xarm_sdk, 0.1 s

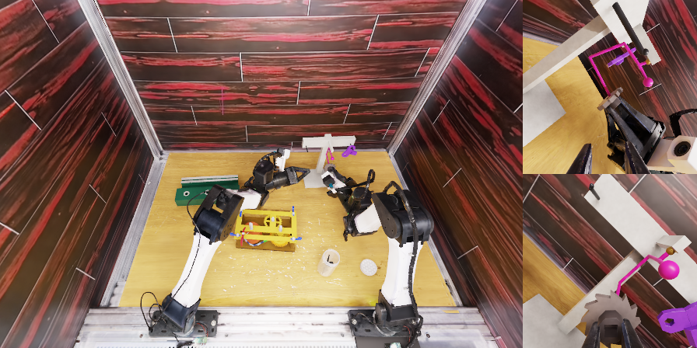R 494 -211 140, 95 30 7, 17 -70 70, 18. L 485 -104 149, 34 -94 -2, -51 -20 84, 23. Camera -124 62 885, 63 0 -77, 0 -100 -1
right.set_servo_cartesian([494.3, -210.6, 140.5, 84.1, -45.6, 111.6])
right.set_gripper_position(164)
left.set_servo_cartesian([485.4, -103.7, 148.7, 91.6, -33.1, 18.9])
left.set_gripper_position(213)

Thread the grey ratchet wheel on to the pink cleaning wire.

right.set_servo_cartesian([486.5, -210.5, 148.5, 84.3, -45.6, 111.6])
right.set_gripper_position(0)
left.set_servo_cartesian([485.4, -103.7, 148.7, 91.4, -33.1, 19.0])
left.set_gripper_position(214)
